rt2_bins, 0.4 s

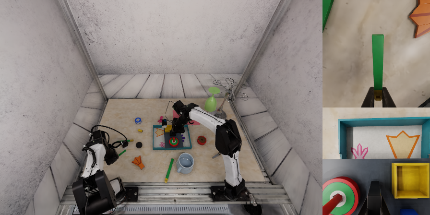R 342 -7 98, -6 38 -92, 100 3 -5, 14. L 184 355 67, 18 -10 -98, -79 -60 -8, 9. Camera -144 76 886, 67 0 -74, 0 -100 0

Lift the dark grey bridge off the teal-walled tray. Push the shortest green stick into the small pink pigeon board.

0 120 119 134 124 132 123 255 140 93 130 116 102 123 255
